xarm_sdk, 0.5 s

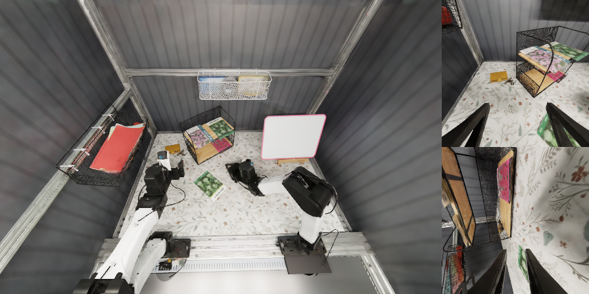R 383 15 67, 69 57 -44, -33 -30 -90, 28. L 338 299 203, 94 -2 -33, -1 -100 2, 87. Camera -50 62 797, 63 -1 -78, -2 -100 -1
right.set_servo_cartesian([382.8, 14.6, 66.8, -116.3, -1.0, -50.0])
right.set_gripper_position(275)
left.set_servo_cartesian([337.9, 298.5, 203.4, 175.7, -70.6, 3.6])
left.set_gripper_position(845)

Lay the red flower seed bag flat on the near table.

right.set_servo_cartesian([452.6, 4.0, 52.0, -116.3, -0.2, -52.6])
right.set_gripper_position(266)
left.set_servo_cartesian([337.9, 298.5, 203.4, 175.8, -70.6, 3.5])
left.set_gripper_position(847)
